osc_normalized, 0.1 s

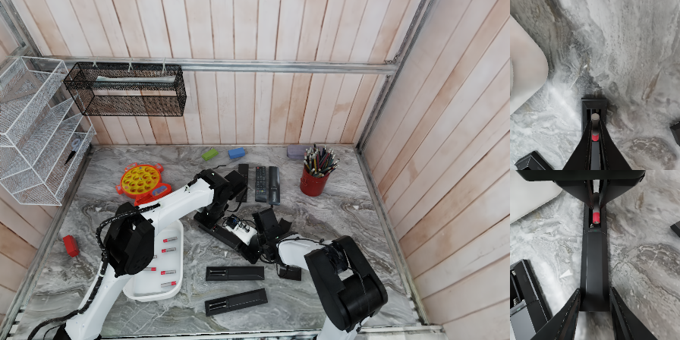R 314 -72 23, 33 55 -76, 86 -51 0, 40. L 383 41 40, 14 24 -96, 87 -49 1, 9. Camera -86 -97 879, 64 -1 -77, 2 -100 3

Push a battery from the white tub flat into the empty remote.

[0.000, 0.000, 0.000, 0.000, 0.000, 0.000, 0.41, 0.000, 0.000, 0.000, -0.003, -0.003, -0.002, 1.00]
